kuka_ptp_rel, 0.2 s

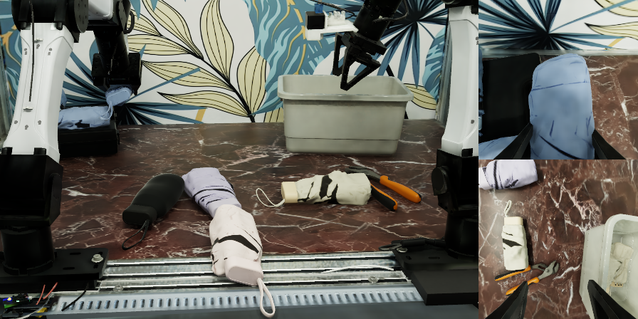R joints 7 97 93 -72 -21 -81, 348 -197 207, 16 38 -91, 99 -2 16, 72. L joints -6 126 108 -34 -4 -5, 577 254 133, 62 0 -78, 0 -100 0, 56. Camera -663 61 416, 94 -6 -35, -6 -100 0

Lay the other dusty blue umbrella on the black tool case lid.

R: PTP_REL {A1 1.50, A2 -2.91, A3 -3.16, A4 -0.83, A5 0.05, A6 1.16}
R: GRIP(73.1)
L: PTP_REL {A1 1.79, A2 2.62, A3 3.95, A4 -0.79, A5 0.43, A6 0.29}
L: GRIP(15.0)
